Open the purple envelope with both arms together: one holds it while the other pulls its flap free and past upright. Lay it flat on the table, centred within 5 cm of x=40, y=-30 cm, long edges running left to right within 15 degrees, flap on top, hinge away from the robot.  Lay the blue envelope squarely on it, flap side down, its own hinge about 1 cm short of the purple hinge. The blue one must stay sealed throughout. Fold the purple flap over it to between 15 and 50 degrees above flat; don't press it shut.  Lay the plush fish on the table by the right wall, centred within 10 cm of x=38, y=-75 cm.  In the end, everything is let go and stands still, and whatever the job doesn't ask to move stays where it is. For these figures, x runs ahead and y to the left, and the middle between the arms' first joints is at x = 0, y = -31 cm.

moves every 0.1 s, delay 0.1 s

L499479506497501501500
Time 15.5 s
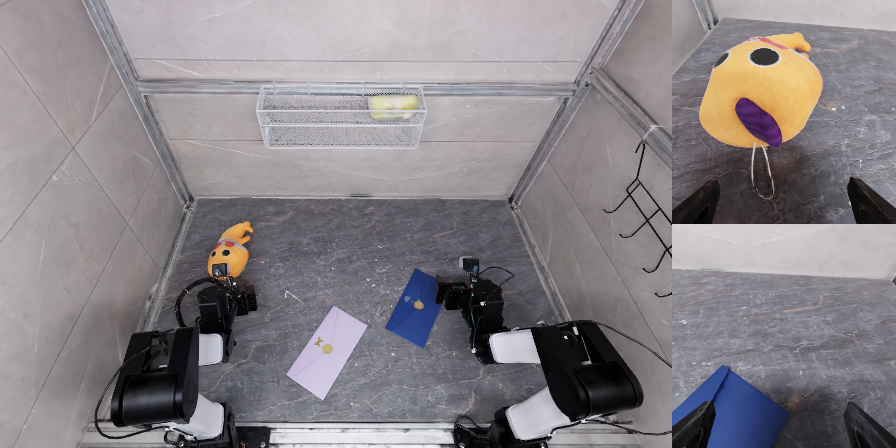C550 R582706375497538593600498503091 L430714371492549587599497511090

L498458513493502501500
L496440524490504502500
L495438529486505503500
L494470528477506503500
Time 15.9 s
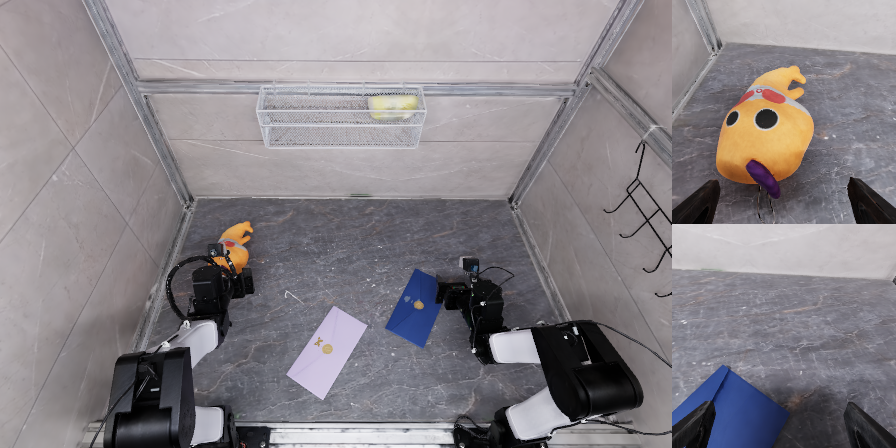C550 R582706375497538593600498503091 L429692381492548587600499509090

L494497526469506503500
L493517530465507504500
L492520534465508504500
L491517540467509505500
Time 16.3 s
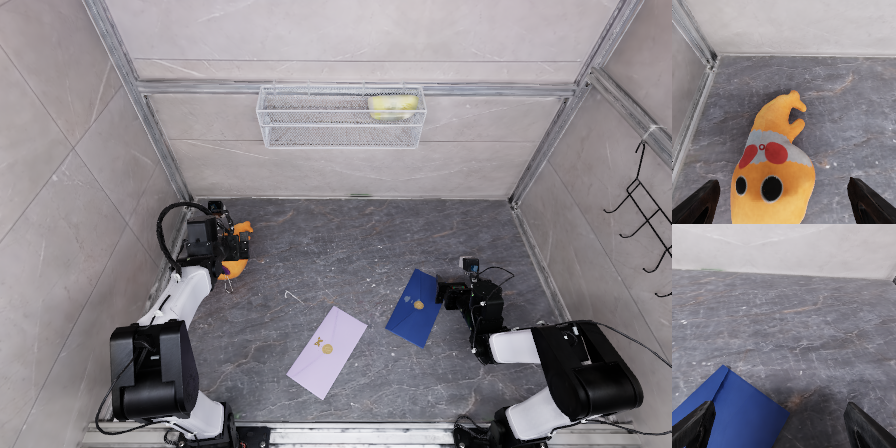C550 R582706375497538593600498503091 L427688397494568573600505503090

L489515543467509505500
L489515544467509505500
L489516539466509505500
L492518514471507503500
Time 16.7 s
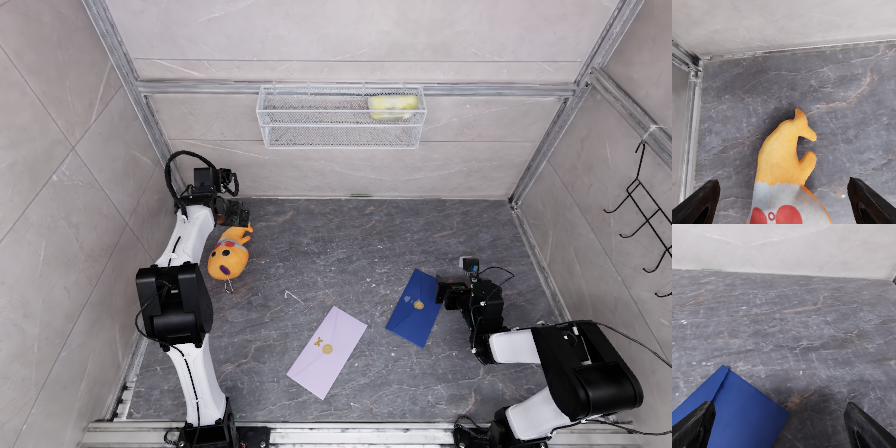C550 R582706375497538593600498503091 L424688422496582556599510493090

L496521487477504502500
L499522465479502500500
L498512472486501500500
L497504484492501501500
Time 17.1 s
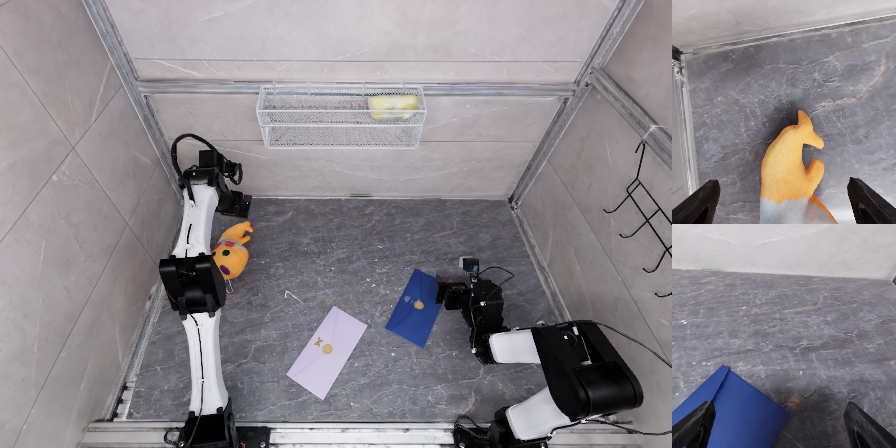C550 R582706375497538593600498503091 L424692421497591542599509488090

L496501491496501501500
L496500494
L496502496
L497502497
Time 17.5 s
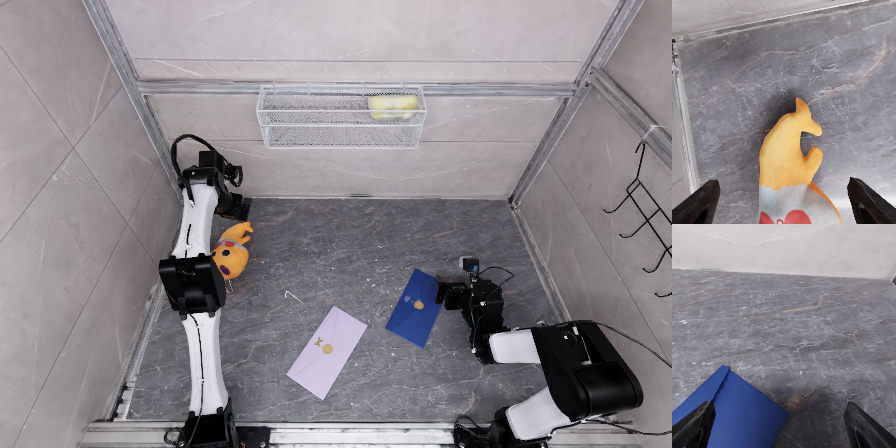C550 R582706375497538593600498503091 L424692419497592540599510486090

L497502498
hold
hold
hold
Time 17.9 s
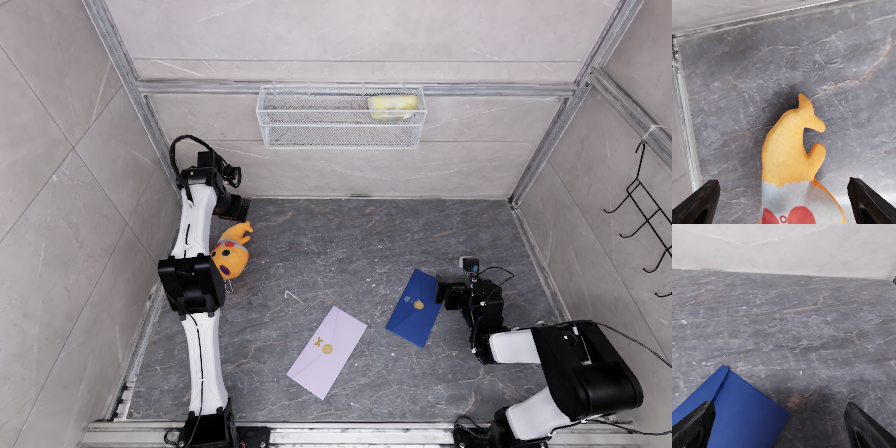C550 R582706375497538593600498503091 L423693418496592539599510486090

hold
L499514494495497498500
L497527487490495497500
L496538486488494497500
L496547488487494497500
L498539492490495497500
L499533498494496498500
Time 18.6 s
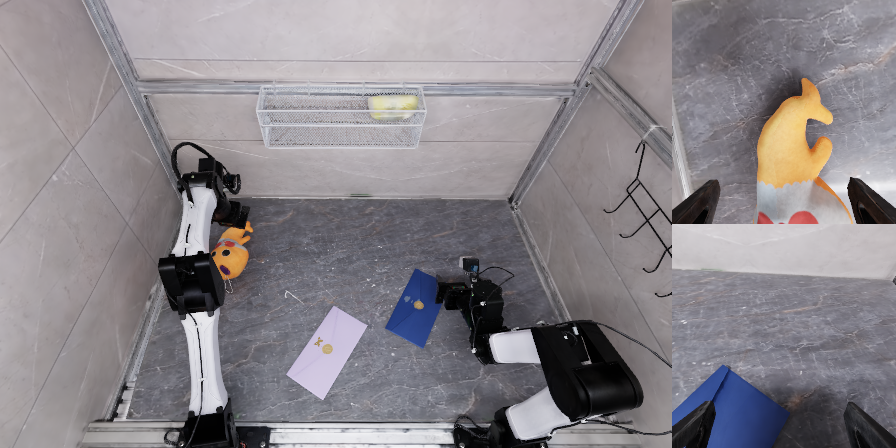C550 R582706375497538593600498503091 L421702415497596529599507489090

L500527501497497498500
L499524504498497499500
L499522507
L499521507
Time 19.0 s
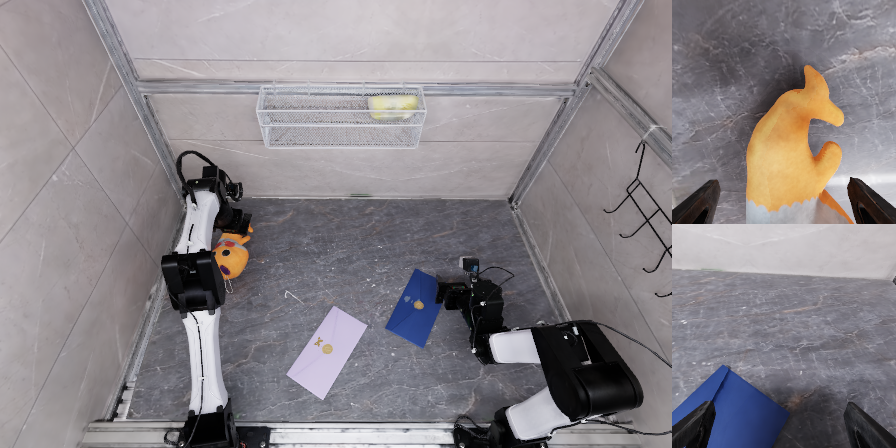C550 R582706375497538593600498503091 L421709415497597525599506489090

L499517507
L499514506
L499515506
L499517505
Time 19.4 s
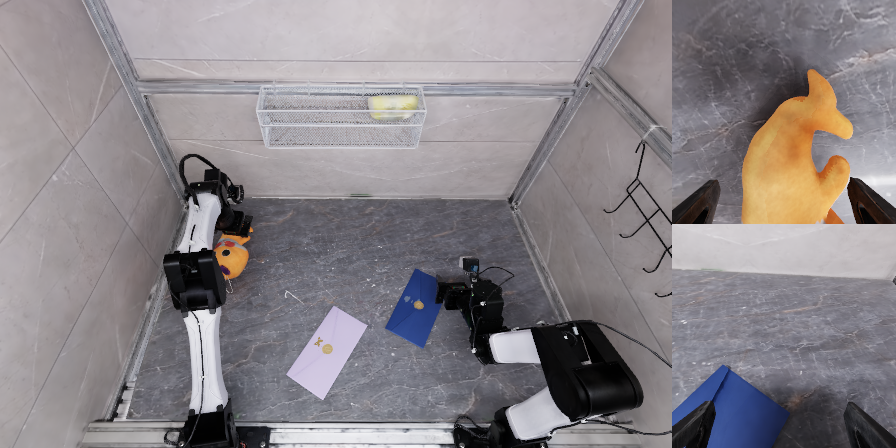C550 R582706375497538593600498503091 L421712416497597526599506489090

L499518504
L500515503500498499493
L500511502500498499493
L500508502500498499486
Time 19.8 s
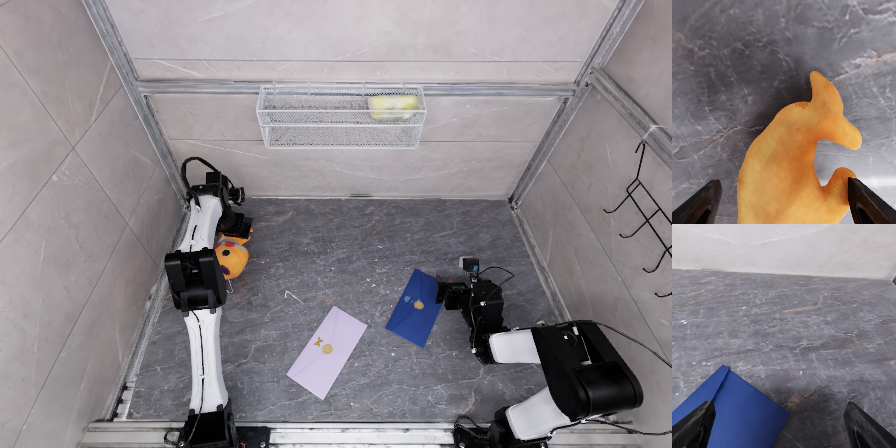C550 R582706375497538593600498503091 L421715417497597525599506489084

L500505503501498499486
L500506502500498499486
L500506502500498499486
L500506501500498499486
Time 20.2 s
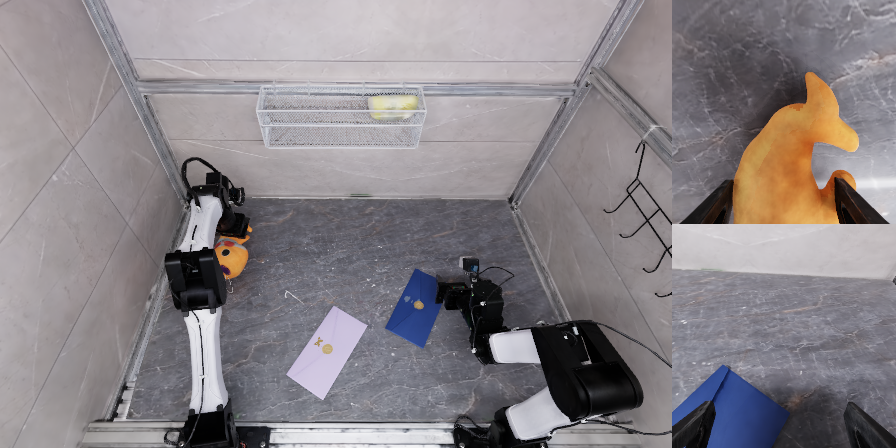C550 R582706375497538593600498503091 L421715417497597526599506490064

L500505501500499500486
L500505500500499500486
L500504500500500500493
L500503500500500500493
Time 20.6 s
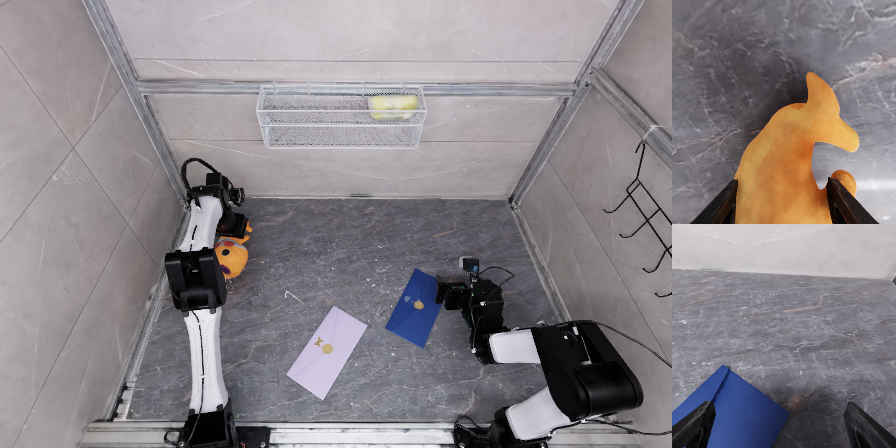C550 R582706375497538593600498503091 L421715417497597526599506491060

L500502500500500500493
L500502500
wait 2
L500502499
L500502499
L501502499
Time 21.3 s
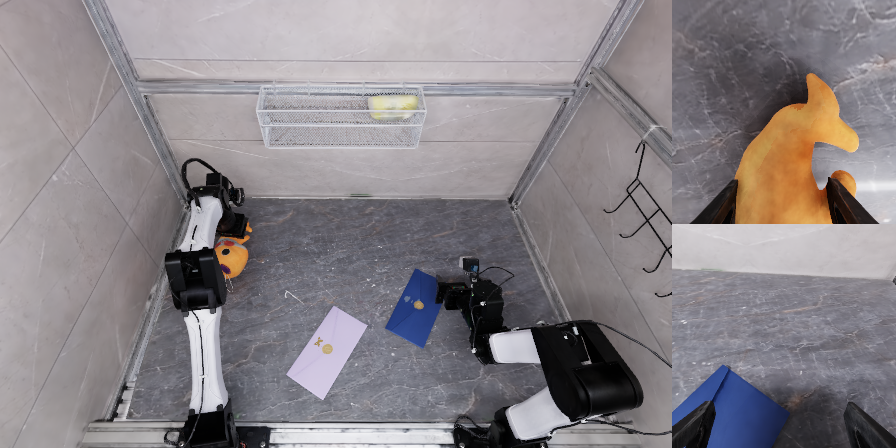C550 R582706375497538593600498503091 L421715417497596526599506492060

L501502499
L501502499
L501502499
L501502499
L501502499
L501502499
L501482497
L501463495502501500490
L505448491
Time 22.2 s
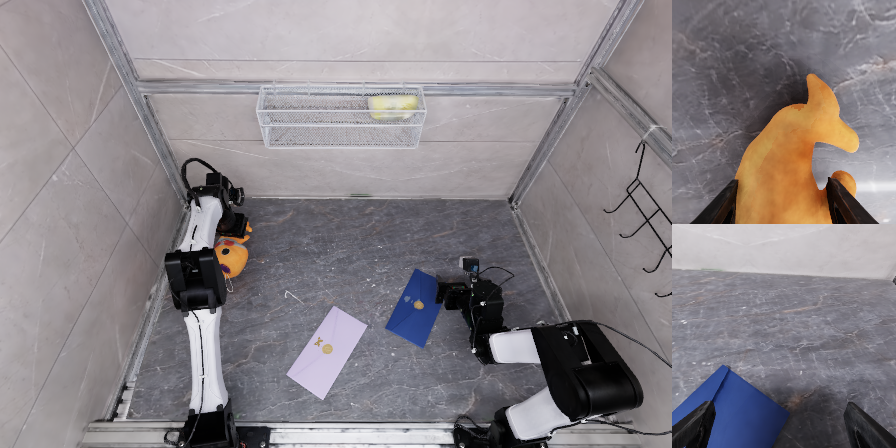C550 R582706375497538593600498503091 L421714418497596527600506492060

L509437486504502501490
L519437479504503501490
L529440473504505501490
L530446475505505501490
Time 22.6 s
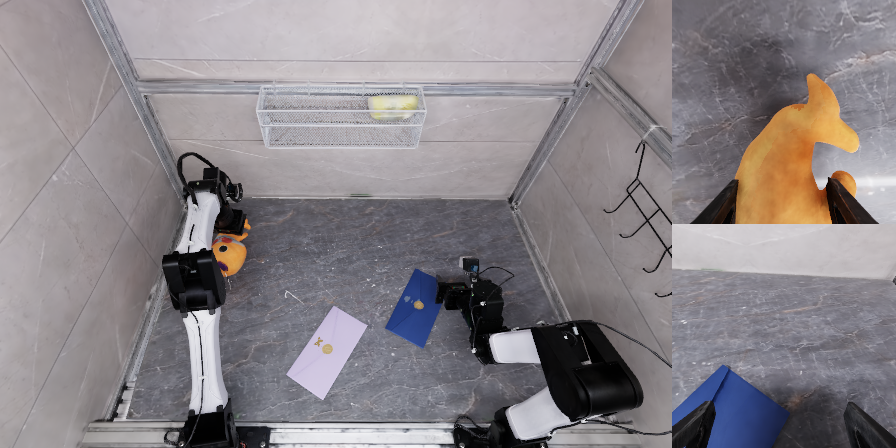C550 R582706375497538593600498503091 L422707412497597524599505491059

L536453479507506501490
L537463480507506501490
L538469476506506501490
L529469484507504501490
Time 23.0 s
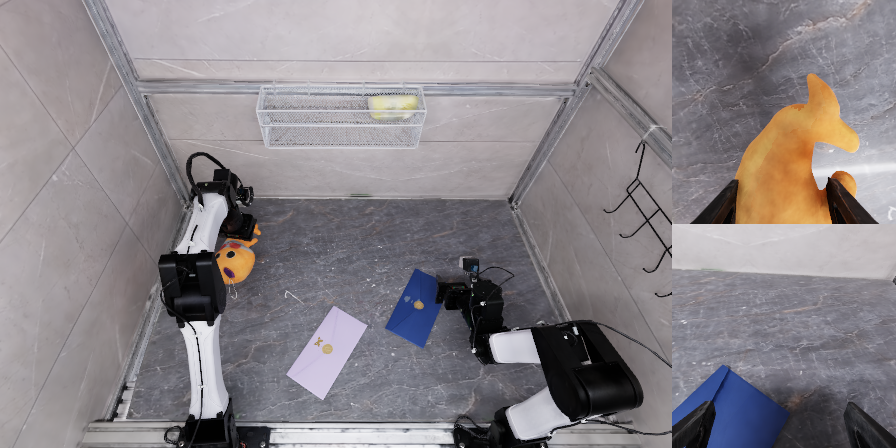C550 R582706375497538593600498503091 L434703403499598522599504485059

L530466486508504501490
L531466485508504500490
L535468478507505500490
L528468482507504500490
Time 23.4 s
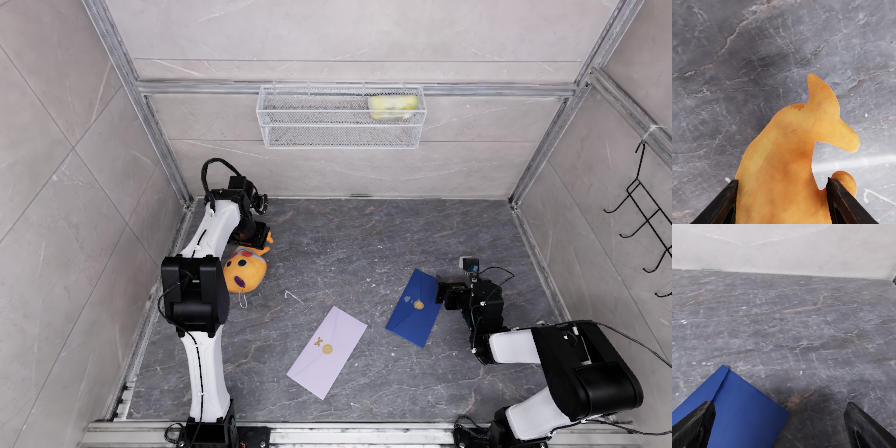C550 R582706375497538593600498503091 L442703397500597522598504481059

L531468483507505500490
L532470482507505500490
L536472476506505500490
L528472481506504500490
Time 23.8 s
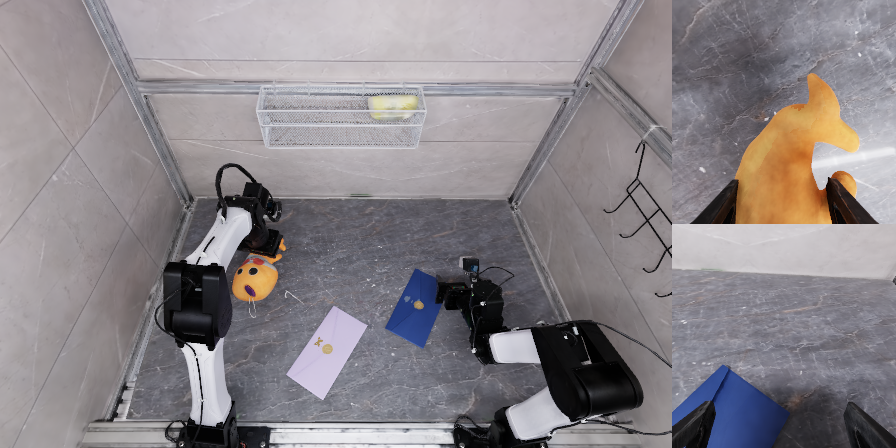C550 R582706375497538593600498504091 L453702389501598522597504475059

L531472482507504500490
L531474481507504500490
L533477476506505500490
L532486476505505500490
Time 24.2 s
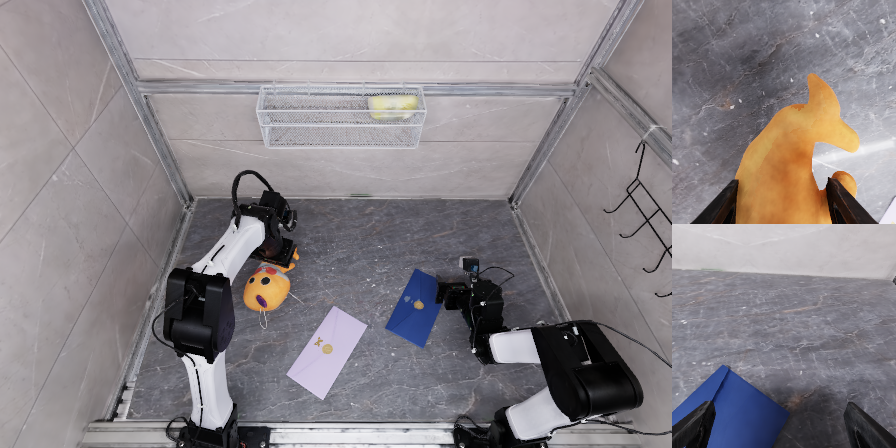C550 R582706375497538593600498504091 L461701383502597522596505471059

L531495480506504499490
L520494488506502499490
L511498496506501499490
L504497505508500499490
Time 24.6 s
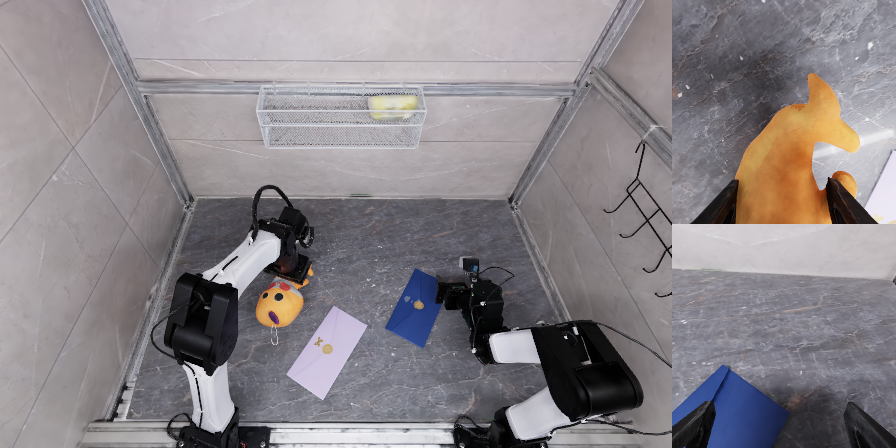C550 R582706375497538593600498504091 L471707375503598520594505466059

L502500506508500499490
L503499505507500499490
L504496506507501499490
L504491507506501499490
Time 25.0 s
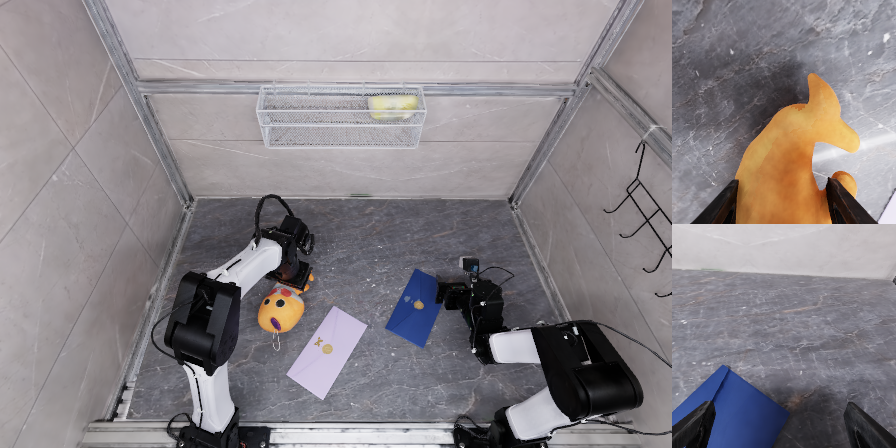C550 R582706375497538593600498504091 L470713375503597522594505467059

L504491506505501499490
L504492505505501499490
L503495503504501499490
L502497502503501500490
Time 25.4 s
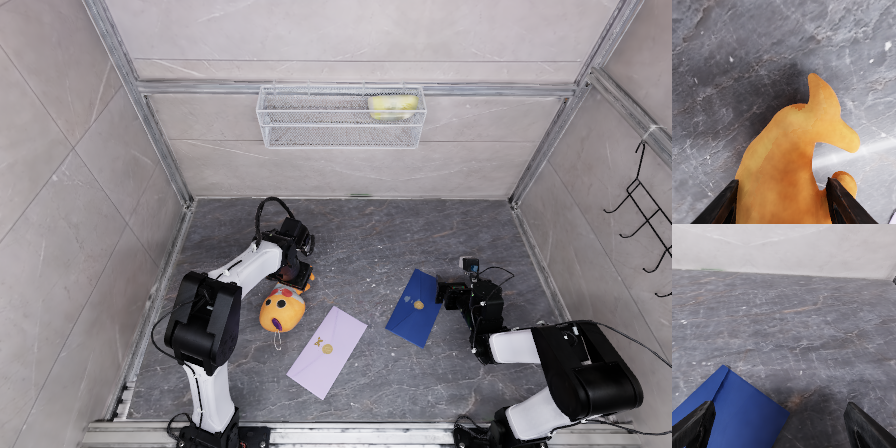C550 R582706375497538593600498504091 L471715375503597525594505467059

L503497502
L503497502
L502496502
L502495502
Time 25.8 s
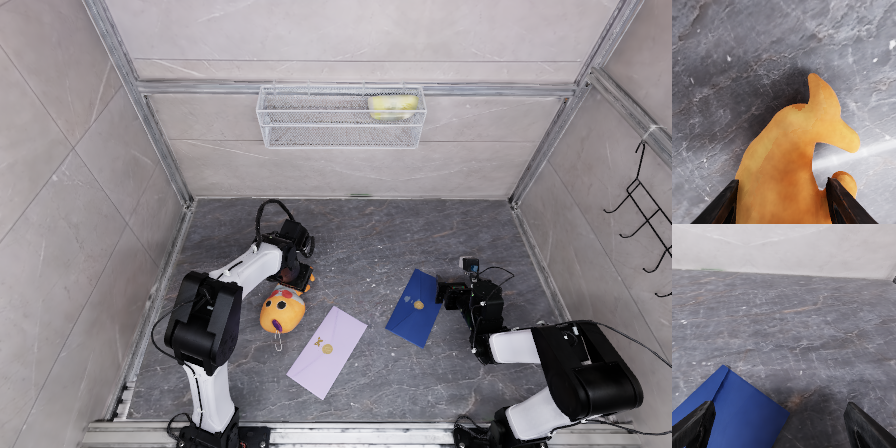C550 R582706375497538593600498504091 L471715376504597525594505467059

L502496501
L502496501
L502496500
L502496500
L502496500
L502496500
L502496500
L502496500
L501496500
L500496501
L500497500
L500497500
L500497500
L500497501
L500497500
L500497500
L500497500
L500497500
L500498500
L500498500
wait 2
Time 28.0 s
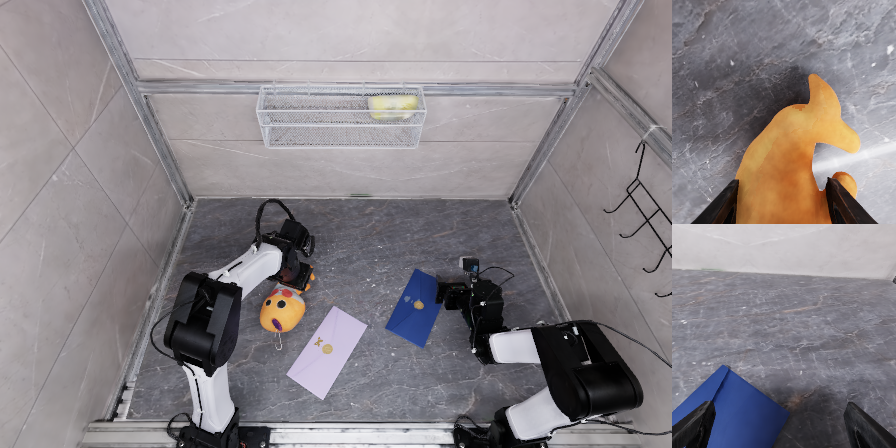C550 R582706375497538593600498504091 L471715376503596527594506467059

R484483500496499502500 L500499500500500500532
R467466499492498503500 L500499500500500500532
R449452500490497505500 L500499500500500500521
R442450500487498506500
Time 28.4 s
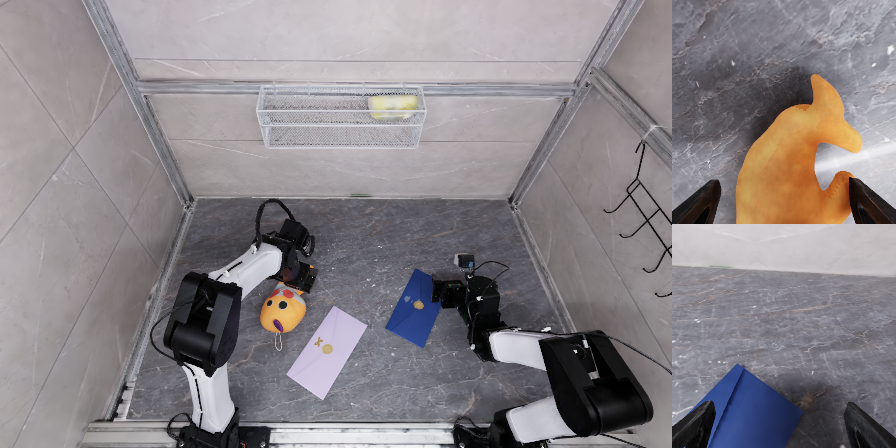C550 R572696377491539592600501509091 L471715376503596527594506467089

R447478494481501504500 L500475498
R453501490478502502500 L500452496
R453513489478503501500 L500431496
R449515491479503501500 L500422495
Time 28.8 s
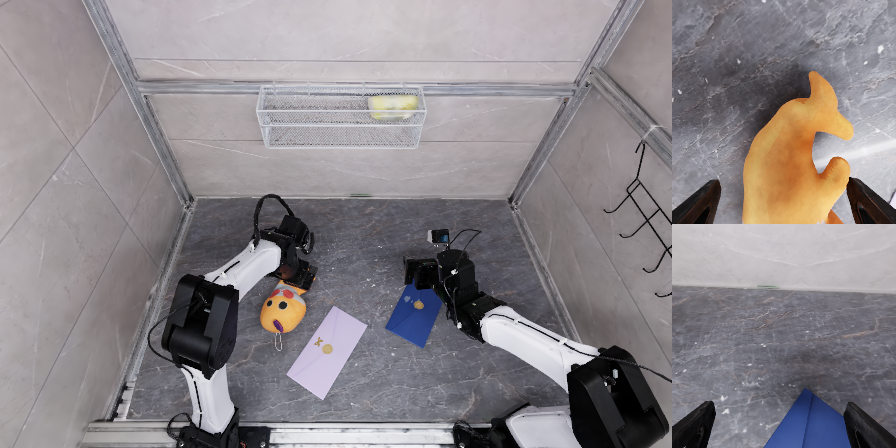C550 R554686377483547587599508514091 L471707376503596527594506467089

R443511494481503502500 L490441480501499499500
R440505495483503503500 L481463465500497499500
R440504496485503504500 L469490448502495497500
R440504496485502503500 L462504443506494495500
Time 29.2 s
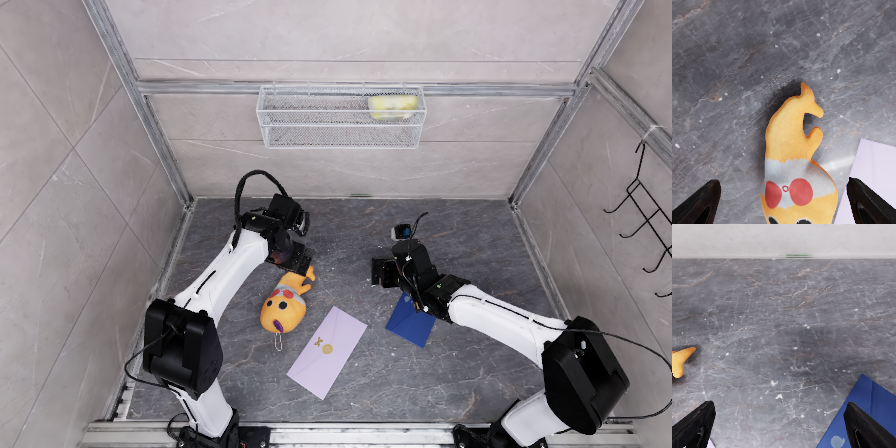C550 R532688376479561576598514516091 L469686371506594534594506468089

R440505495484502503500 L458510444511492493500
R438505496484502503500 L461506454516492492500
R437505494484501503500 L466503460519493491500
R436507492484500503500 L466503461519494491500
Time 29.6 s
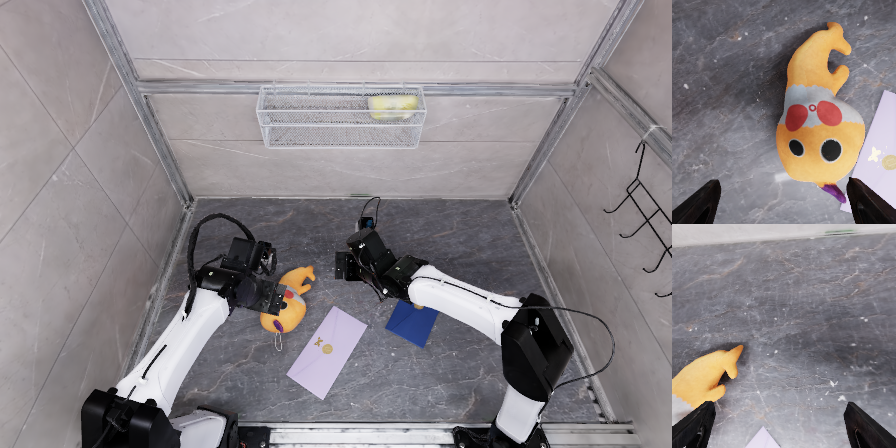C550 R506687378473570566596522515091 L452689346506589545598504479089

R436508491483499503500 L480502479514497493500
R436509490482499502500 L494500495508501495500
R436509489482498502500 L505499509504504497500
R438511487482498501500 L505504510501503498500
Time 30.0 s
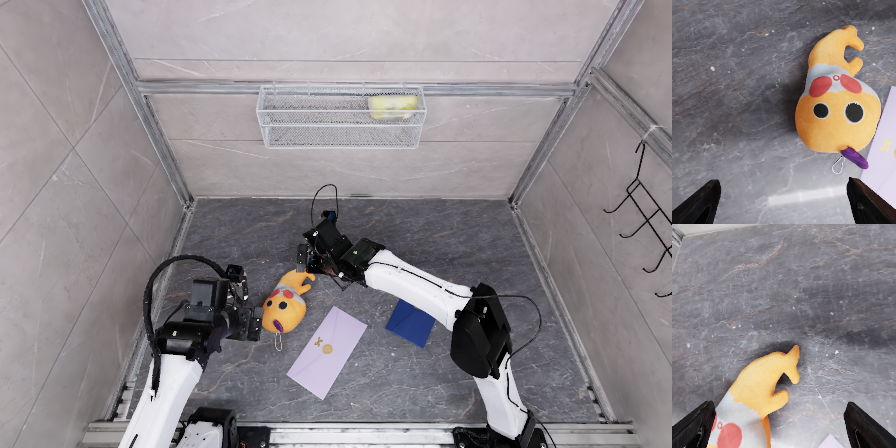C550 R481686379466575557594531515091 L446689339508583555599502483089

R464514486485499499500 L503503508501502498500
R490518484488500496500 L503501507
R512521483489501492500 L502501506
R510512490493501494500 L501502504
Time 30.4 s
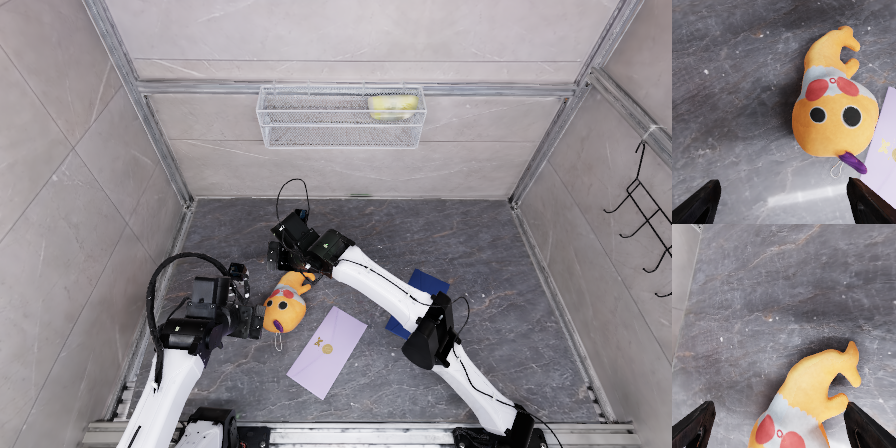C550 R470688376464580548593534514091 L446689341510583555598500482089

R506507495496501497500 L501501502
R503506497498501498500
R503508498498500498500
R502505498
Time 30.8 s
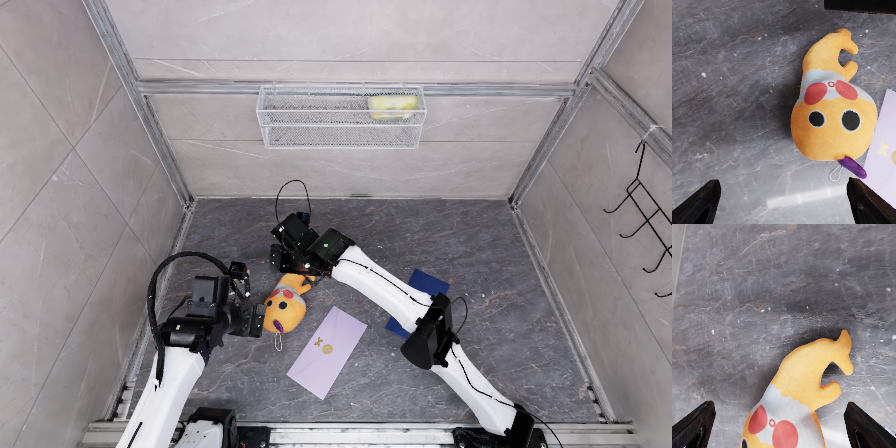C550 R471690375466582546594532513091 L447690341511582556598500482089

hold
hold
hold
hold
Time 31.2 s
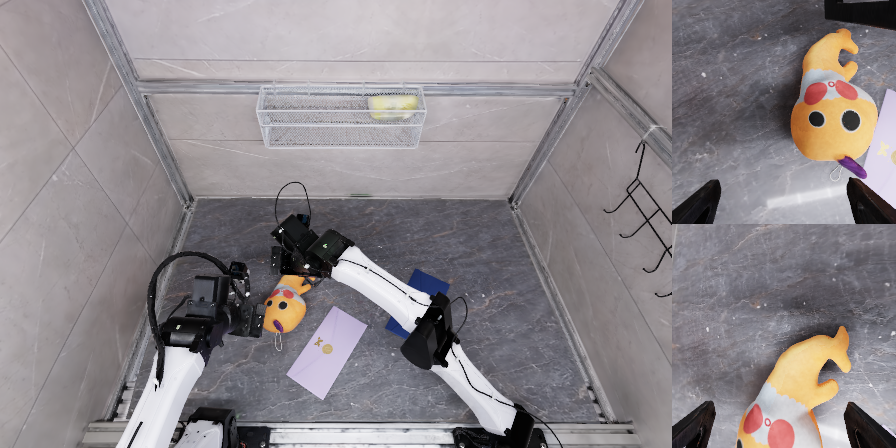C550 R472691375466583545594532512091 L447690341511582556598500482089

R500497501
R499496501
R499496501
R499496500
R500508497500498498500
R500521492499497495500
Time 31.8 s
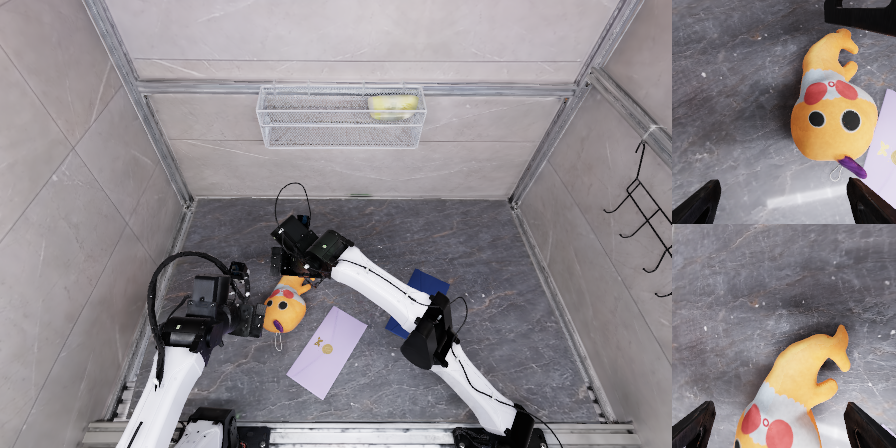C550 R472692375467583545594531512091 L447690341511582556598500482089

R500528491499495493500
R499524494500495494500
R493515499503495498500
R490516502503496499500
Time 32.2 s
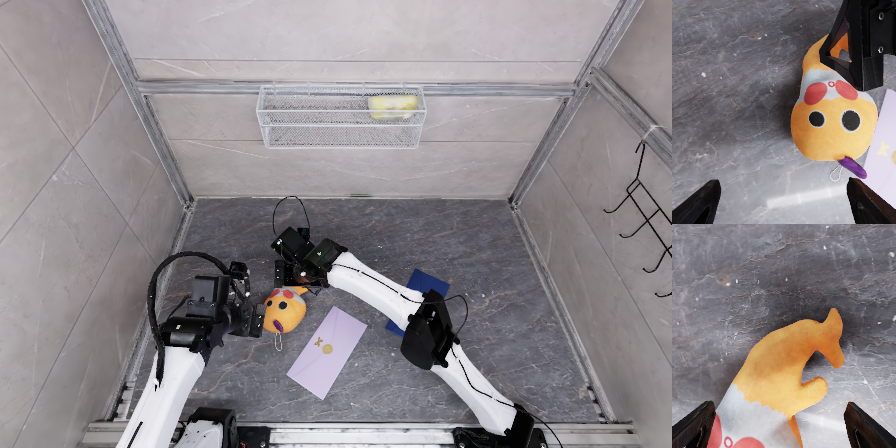C550 R474704373473588540596523514091 L447690341511582556598500482089

R489520506502497499500
R489520508502497499500
R490524509502498499500
R494521505
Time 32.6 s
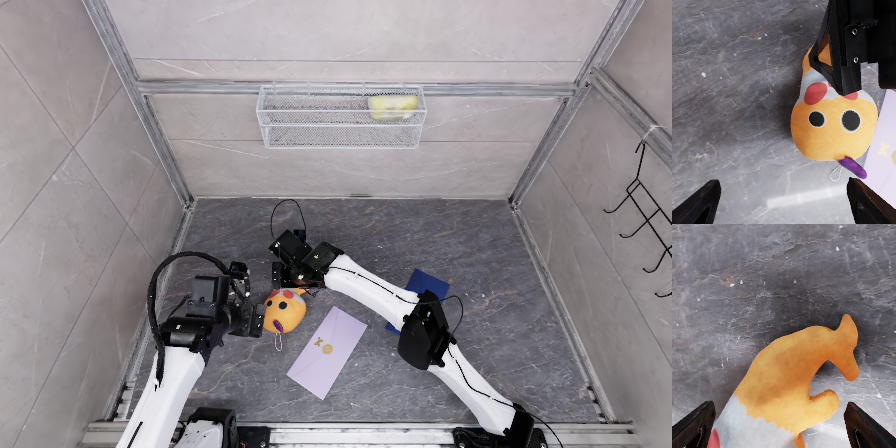C550 R471707374472587541596524516091 L447690341511582556598500482089

R495517506
R494515506
R495518507
R495519507
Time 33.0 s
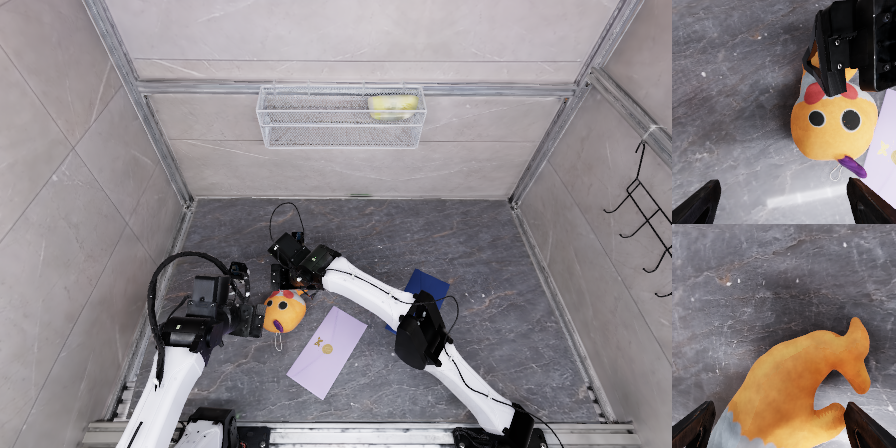C550 R470710375472587541596524516091 L447690341511583555598500482089

R496517506
R495514506
R496511506
R496509505501499499493
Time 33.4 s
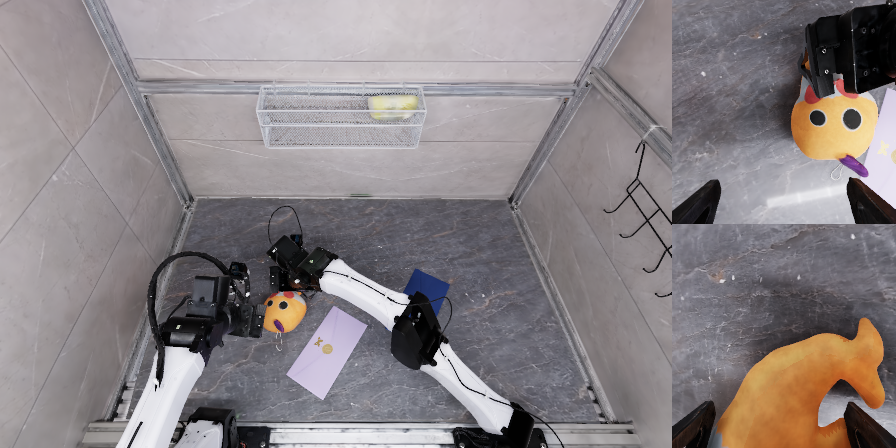C550 R469713376472587541596523517091 L447690341511583555598500482089

R498509503500499499493
R500509501500499498486
R502511500499499497486
R501511499499499497486
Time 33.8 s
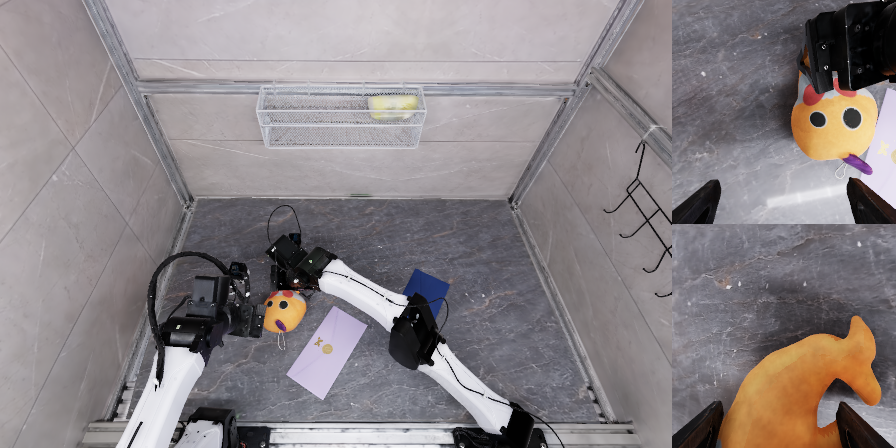C550 R468713377471586542595524517076 L447690341511583555598500482089

R502511500499499497486
R503511498499499497486
R504510498499499497486
R504510497498500497486
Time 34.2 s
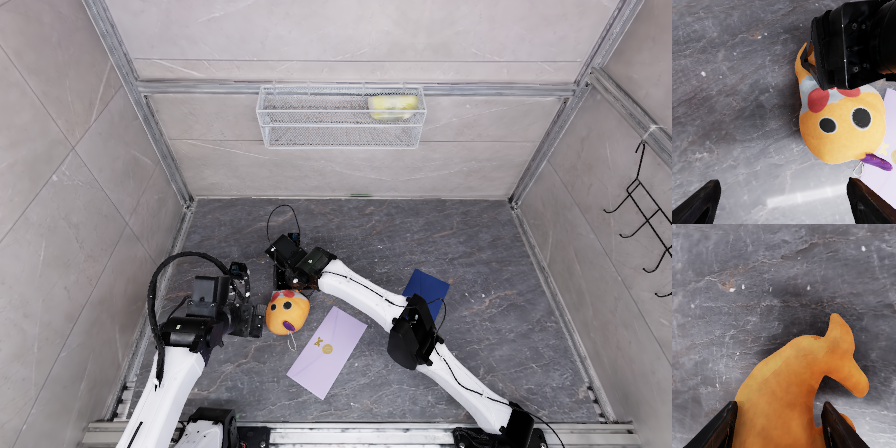C550 R467713378470585543595525518054 L447690341511583555598500482089

R505509497498500497486
R506509496498500496486
R506509496498500497486
R505509495497500497486
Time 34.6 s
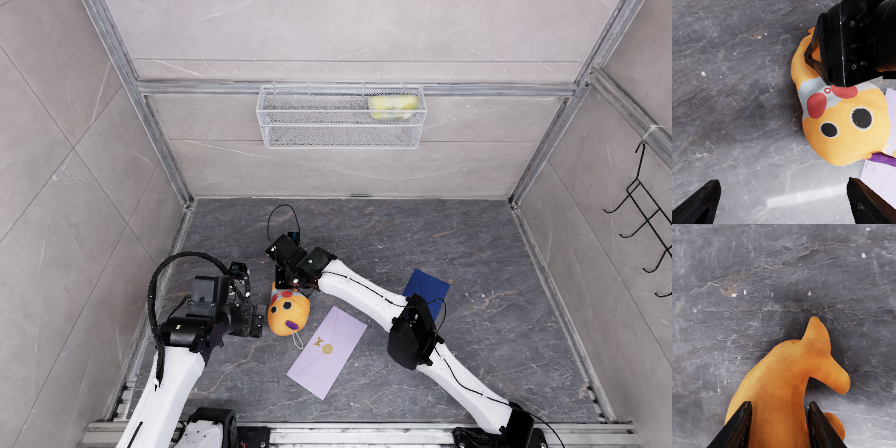C550 R467713379470584544595525518036 L447690341511583555598500482089

R505509495497499497486
R504510494496499497486
R503510492496499497486
R502511491496499497487
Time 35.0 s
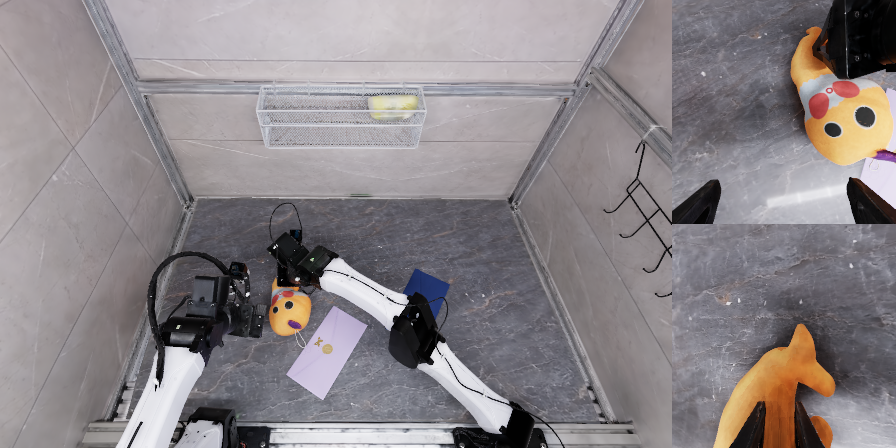C550 R469712380471584545596524517016 L447690341511583555598500482089

R500511491496499498490
R499509493497499499493
R496505495498499500495
R495502495
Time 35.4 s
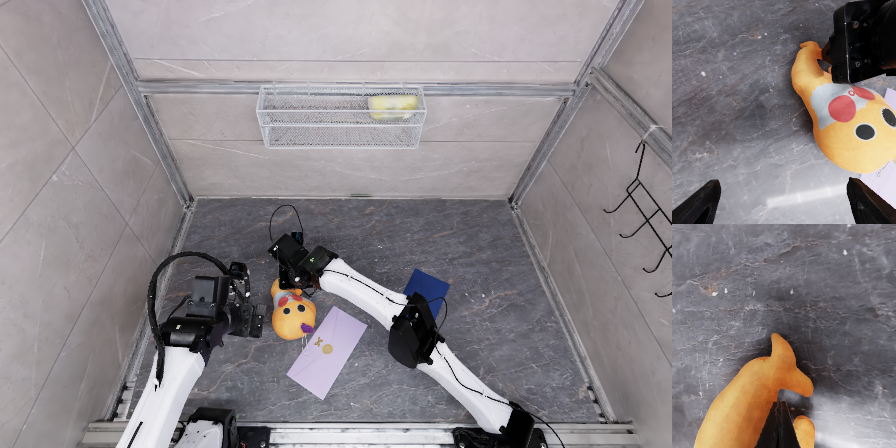C550 R470715379474586543596521516000 L447690341511583555598500482089

R496500496
R496500496
R496500497
R496500497
R497499497
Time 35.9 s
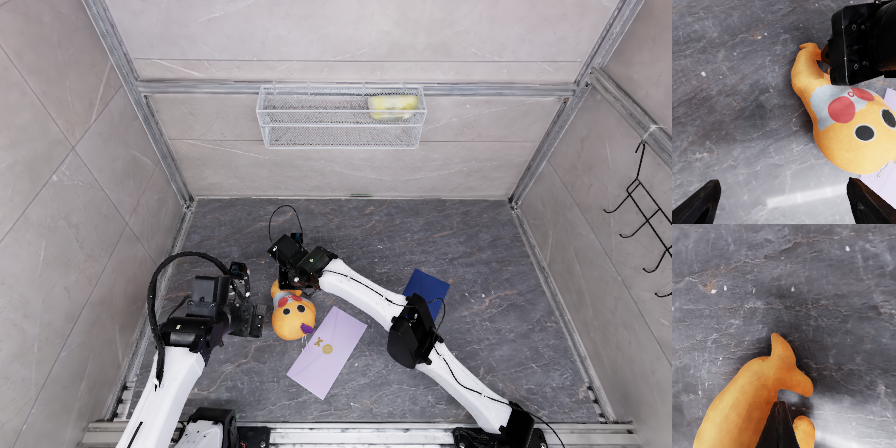C550 R469715379474587543596521516000 L447690341511583555598500482089

R497499498
R498500499
hold
hold
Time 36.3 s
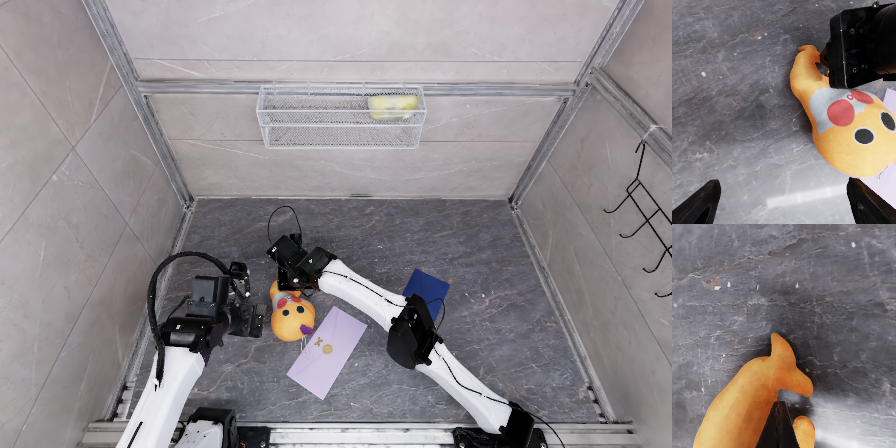C550 R469715378473587542596522517000 L447690341511583555598500482089

hold
hold
R502483499502500502500
R504467496503500504500
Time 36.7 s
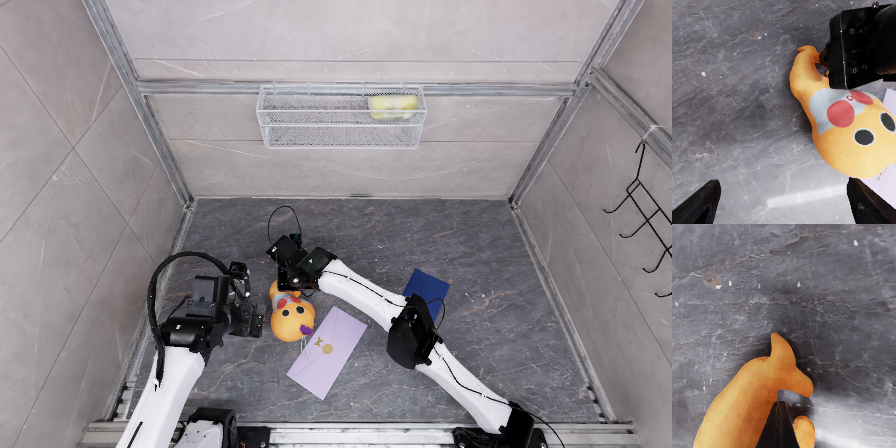C550 R469715378472587542596522517000 L447690341511583555598500482089

R506452494505500505500
R507438494506500506500
R513428499508499507514
R520419506511499509506
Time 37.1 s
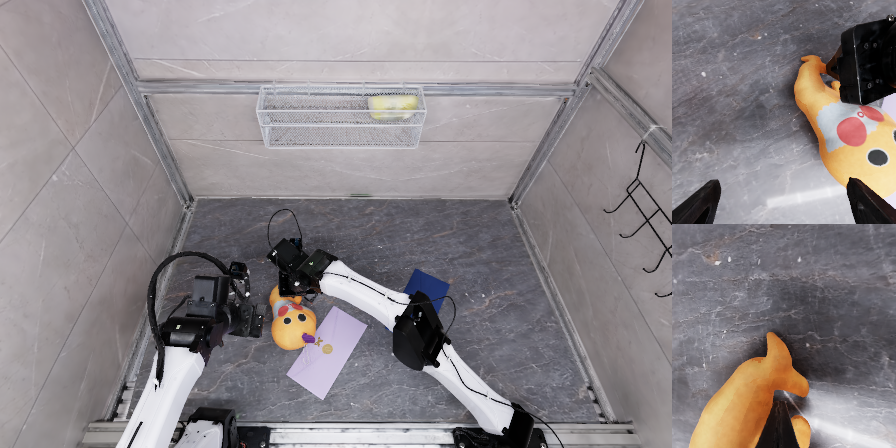C550 R470714370473589535596521519002 L447690341511583555598500482089

R542418513513494508510
R557416520515489508505
R570420527516485508517 L507501514494494498500
R575426534518483508512 L515501529488489497500
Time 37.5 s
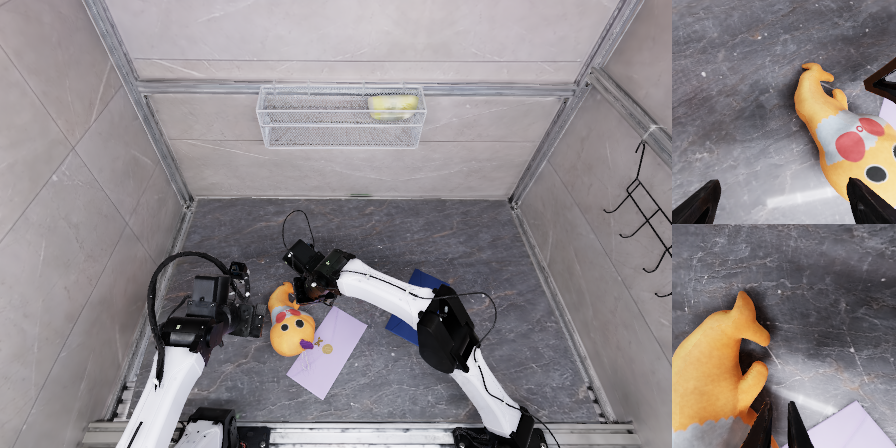C550 R488707363474593527594518529018 L447689342510583555598499483089

R576435532518480507517 L522501541483484495500
R575442526518477505512 L521505543480480495500
R573445522517475504517 L519505537480477495500
R575447520518475502512 L518502535481477495500
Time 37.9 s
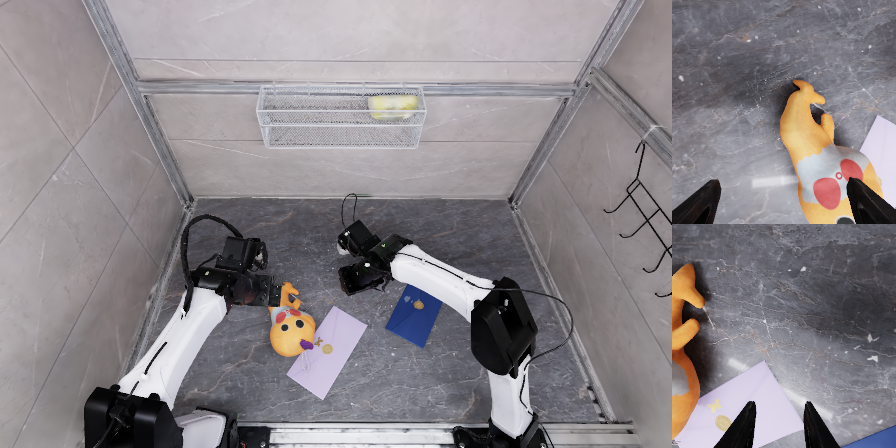C550 R514701366469593521587518545040 L456689358508592539600492497089

R579450517517474500517 L518504533479477495500
R583454513516474498511 L519508529477477496500
R585458509516473497517 L511509513481483497500
R586461506515473496512 L504509495486489498500
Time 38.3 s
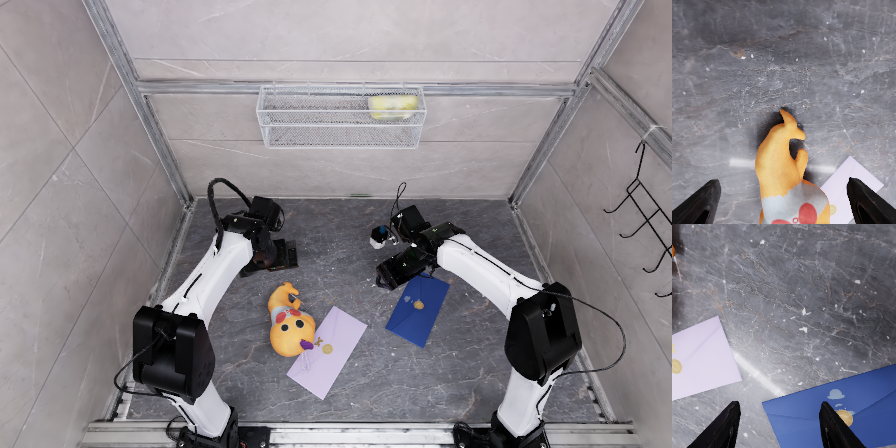C550 R536696368466593516577517561059 L462688373506596529598489516089

R587463503515472495518 L498508482490494500500
R587465502514471494512 L498505484493497500500
R588464502515471493517 L499503489495499500500
R588463503516470492511 L498503491496500500500
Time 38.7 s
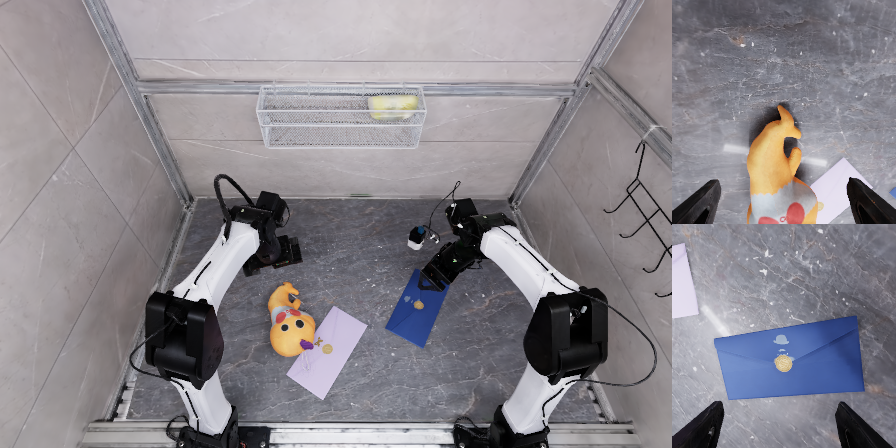C550 R563694367466594509563516576081 L463690372505598521597489524089

R561468503515477493506 L499502492
R534476501512483494500 L500502495
R513483501509489496500 L500501497
R508483504509493496500 L500501498
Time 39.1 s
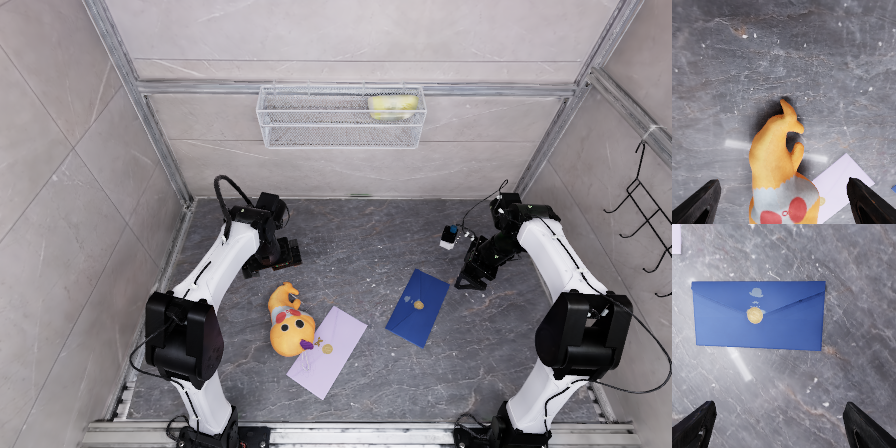C550 R580690366467594507547510588089 L463690370505598519597490524089

R509482508510497497500
R510480509511498497500
R510482509510500497500
R508485506508500497500
